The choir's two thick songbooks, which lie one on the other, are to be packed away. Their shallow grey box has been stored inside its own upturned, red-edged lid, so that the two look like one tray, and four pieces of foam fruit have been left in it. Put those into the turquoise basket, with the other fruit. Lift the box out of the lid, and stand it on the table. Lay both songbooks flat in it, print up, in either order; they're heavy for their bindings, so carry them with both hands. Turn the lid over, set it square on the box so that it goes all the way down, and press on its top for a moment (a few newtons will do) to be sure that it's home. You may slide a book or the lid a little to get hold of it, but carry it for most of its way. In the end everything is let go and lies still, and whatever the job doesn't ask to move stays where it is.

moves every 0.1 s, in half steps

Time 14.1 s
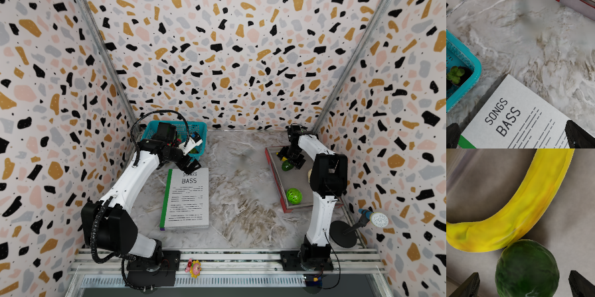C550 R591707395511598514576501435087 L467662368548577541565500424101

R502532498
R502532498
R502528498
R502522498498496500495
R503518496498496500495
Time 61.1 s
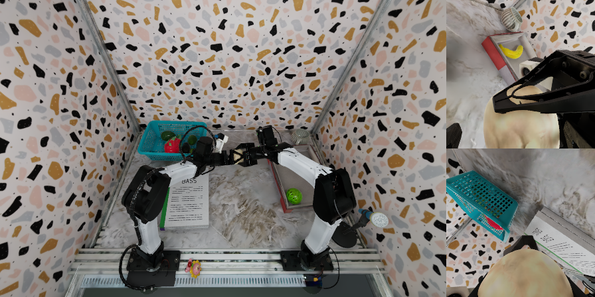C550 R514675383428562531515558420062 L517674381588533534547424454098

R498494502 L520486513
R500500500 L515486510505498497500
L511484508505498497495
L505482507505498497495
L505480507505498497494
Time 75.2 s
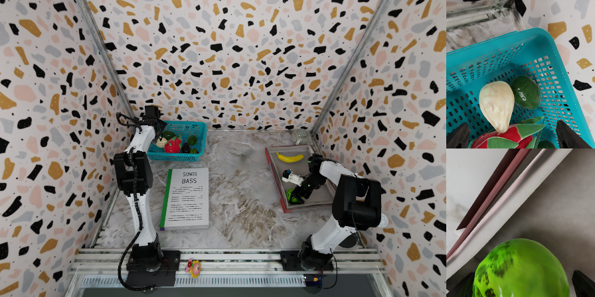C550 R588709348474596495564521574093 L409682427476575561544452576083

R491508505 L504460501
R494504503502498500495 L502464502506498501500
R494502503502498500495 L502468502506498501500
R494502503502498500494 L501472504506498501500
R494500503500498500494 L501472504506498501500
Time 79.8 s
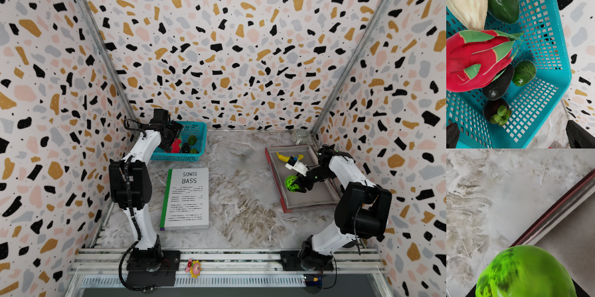C550 R578689353446584509556527578065 L440675410515578560543440568102

R418476535505500537500 L588474448500522468500
R439478532508502531500 L574472462502520474500
R440476538510504532500 L576466462504520472500
R436472542510504534500 L578468460504520470500
R423470548511504538500 L590470450502522468500
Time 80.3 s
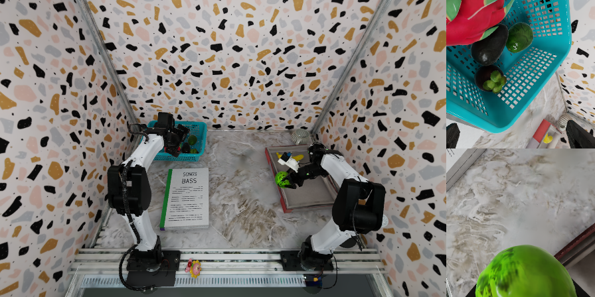C550 R565687357433574509550536578065 L453674403531576556541436565102

R438474540510502532500 L576468462504520474500
R440470542511504534500 L576464462504520472500
R435468544511504536500 L578466458504520470500
R425468548513502540500 L588468450501522466500
R438474538510500534500 L574468460502520472500
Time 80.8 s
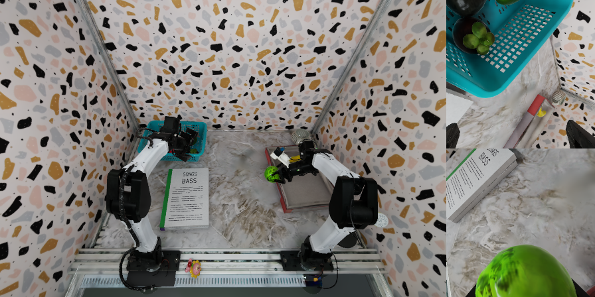C550 R553684363422562510545542579065 L467673396547572551538431562102

R439474536510502534500 L574464460504520470500
R436472538509502536500 L577466456502520470500
R426470540511502540500 L586466447501524466500
R439476530509500536500 L572464459502520472500
R441476532509500536500 L572464457504520470500
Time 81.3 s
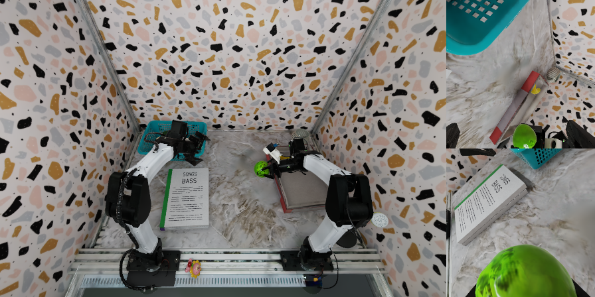C550 R542682369414549513539548579065 L480671389561565545534427559102

R437470536511500538500 L575462456502520468500
R426468540513500540500 L586462447503524466500
R441470530511498534500 L572462457502522470500
R443464535513498534500 L570460457504522470500
R440458536515498536500 L573460454502522468500
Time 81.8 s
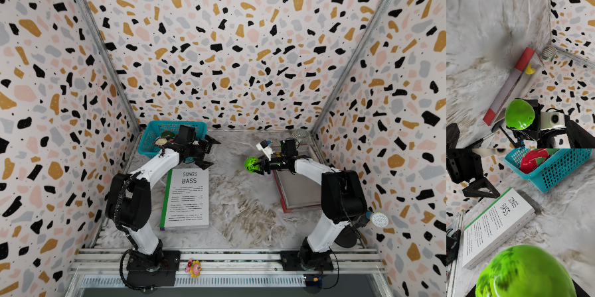C550 R530680375407534515532553578065 L493670382574556538530423556102

R430460539517498541500 L582458447503524464500
R444464527516496532500 L569460455502520470500
R442456528517496535500 L564470476503514476500
R439444534521498539500 L557480498504508484500
R433446533523498541500 L557494508504506488500
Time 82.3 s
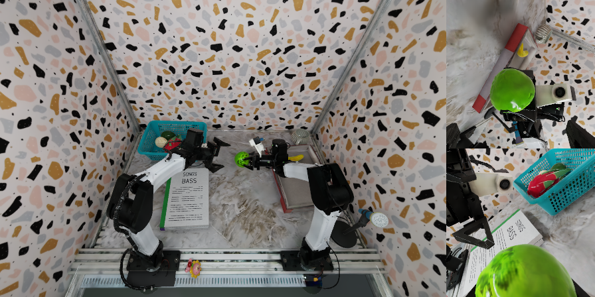C550 R518679381403517515522559578065 L505667378582547532525420554102

R453452520520498531500 L559512514501506492500
R478446511523500521500 L554514520501504494500
R499438510526504516500 L547502525505502493500
R505448511525504511500 L539490524507500493500
R505456509523504509500 L533484521507502493500
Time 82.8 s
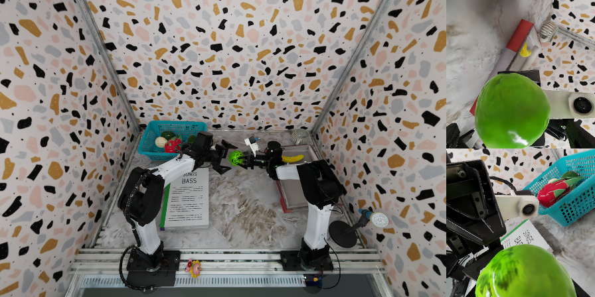C550 R512677382401508513515561578065 L513673379583547530525421555102

R505462507521504507500 L530486518507502493500
R505466507520504505500 L526488516505502493500
R505472505518504504500 L526492514505502495500
R505478505514502504500 L527492512505502495500
R504482503510502503500 L527490512505502495500
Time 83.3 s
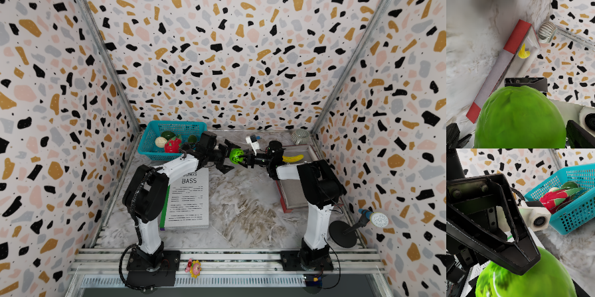C550 R512674383401505515515555582065 L516675381583547531525420555102

R502488500506500501500 L523488511505504495500
R500492498 L517486510505504495495
R501496496 L513484508505504495495
L511484506505504495494
L511486506503504494494
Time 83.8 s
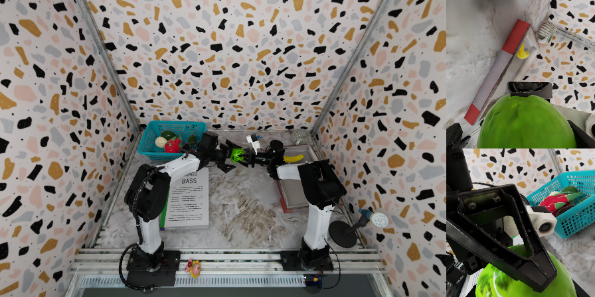C550 R513672383401503515514553583065 L518674382583546532524420554096

R500504498 L510486503503504494494
R500504498 L510490501503504496494
R500506498 L508492499503504496494
R500506500 L506494499501502496494
R500506500 L505496497500502498494
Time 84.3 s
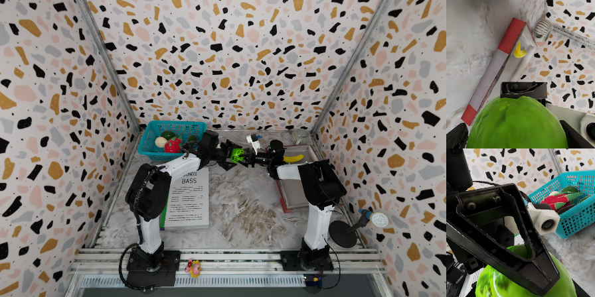C550 R513672383401504515515553583065 L519673383584544532523418553086

R500504500 L503498496500502498494
L500500498500500500494
L500500498500500500494
L498500500500500500494
L498502500500500500494
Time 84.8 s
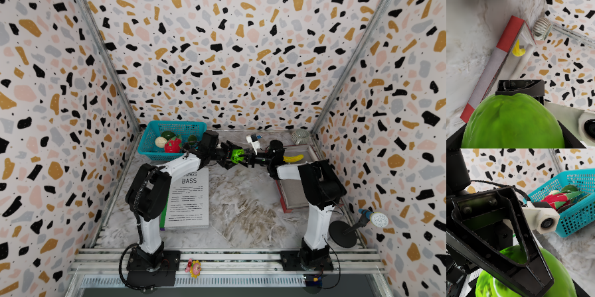C550 R513673383401504515515554583065 L519673383584544531523418553075

L498502500500500502494
L498502498498500502494
L498502500500500502494
L498502500500500500494
L498502500500500502494
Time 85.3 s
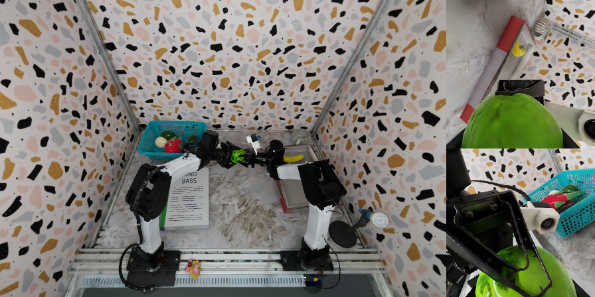C550 R513673383401504515515554583065 L519673383584544531523418553069

L498502500498500502494
L498502500500500502495
L498502500500500500507
hold
hold
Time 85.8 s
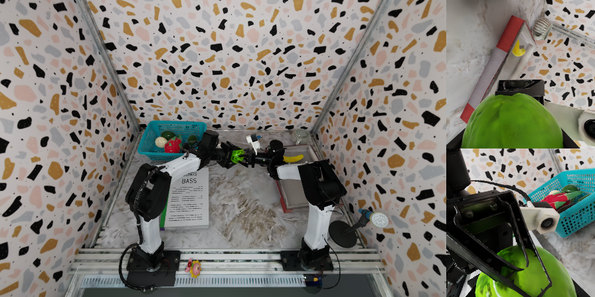C550 R513673383401504515515554583065 L519673383584544531523418553068

hold
hold
R500500500500500500534
R500500500500500500534
R500500500500500500519
hold
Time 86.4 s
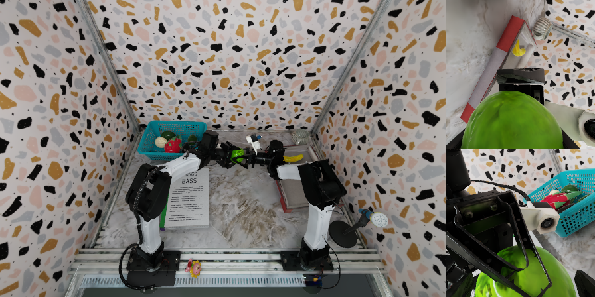C550 R513673383401504515515554583098 L519673383584544531523418553068

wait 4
R517500496 L473490492
R535500495 L446478484
R550500491 L422466479
R540498487 L434454483
R549492483 L441450490511506506500
